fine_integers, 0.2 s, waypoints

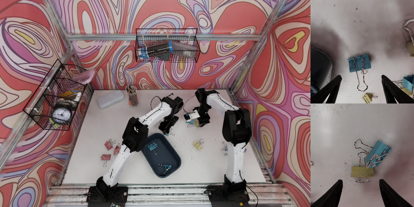R 412 -230 49, -1 0 -100, 98 21 -1, 71. L 353 -23 54, -2 -5 -100, 81 -58 1, 77. Camera -124 63 884, 64 0 -77, -1 -100 0
41228,-22970,4902,-19624,-24398,94,7092,35290,-2317,5372,27630,14228,-569,7748

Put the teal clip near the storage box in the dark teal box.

41379,-22954,5167,-19644,-24506,2,7160,35336,-1707,5122,27873,14409,-112,7698
